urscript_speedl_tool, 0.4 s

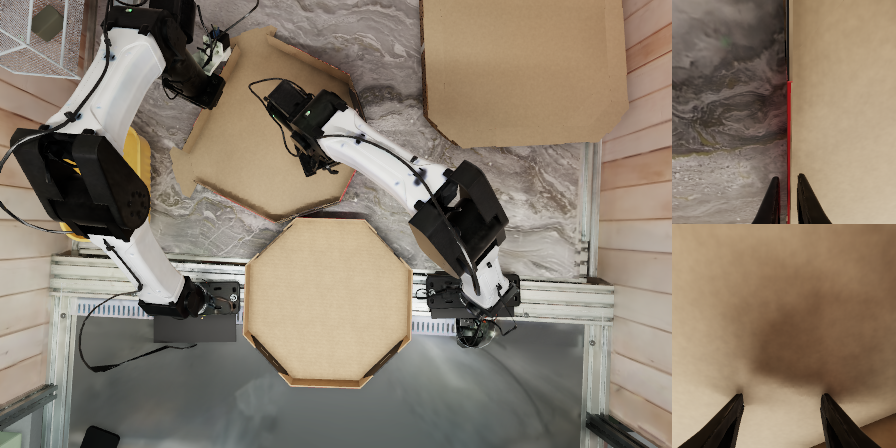R -24 724 156, 1 100 -1, 93 0 38, 59. L -273 711 280, 0 100 -1, 90 0 -44, 13. Camera 739, 0 100 2, 100 0 0

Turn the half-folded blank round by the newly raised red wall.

speedl(in_tool([0.000, 0.000, 0.000, 0.00, 0.00, 0.00]), a=5) # right
rq_move(91) # right
speedl(in_tool([0.000, 0.000, -0.001, 0.00, 0.01, 0.00]), a=5) # left
rq_move(255) # left
